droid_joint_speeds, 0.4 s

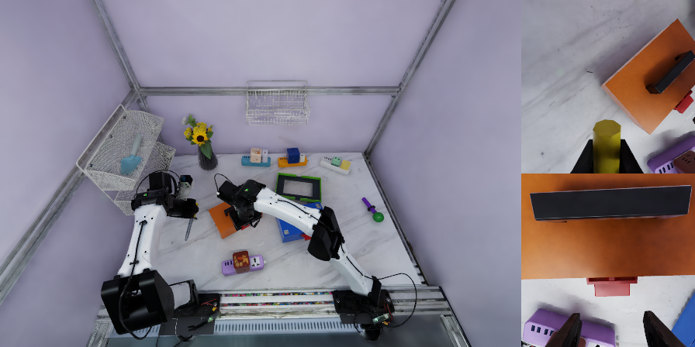R joints 60 136 134 -78 4 29, 265 117 110, 14 10 -98, 49 -87 -2, 56. L joints 13 73 64 -59 20 18, 287 306 175, 43 -26 -87, -22 -96 18, 20. Camera -128 63 874, 64 -1 -77, -2 -100 0

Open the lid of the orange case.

[0.00, 0.04, 0.07, -0.04, 0.01, 0.01, 0.38, 0.00, 0.00, 0.00, 0.00, 0.00, 0.00, 0.95]
